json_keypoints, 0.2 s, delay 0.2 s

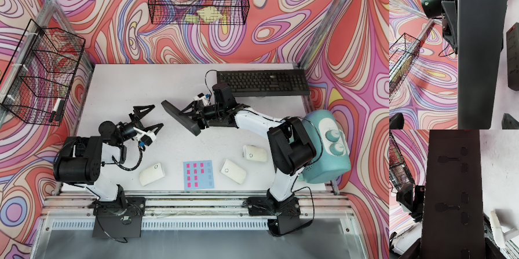R 307 47 176, -7 95 -30, -23 -31 -92, 56. L 311 156 185, 50 -86 7, -29 -24 -93, 92. Camera -142 -2 945, 46 1 -89, 0 -100 -1
{"right": {"points": [315.7, -67.4, 212.1, 316.4, 58.6, 211.4, 298.6, 35.0, 140.8]}, "left": {"points": [251.4, 260.1, 176.8, 295.0, 142.9, 132.9, 327.8, 170.1, 237.0]}}

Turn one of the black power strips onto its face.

{"right": {"points": [318.5, -56.9, 226.7, 316.6, 63.8, 216.0, 306.7, 55.7, 183.4]}, "left": {"points": [258.1, 245.2, 177.3, 300.4, 127.6, 133.1, 331.9, 153.2, 237.9]}}
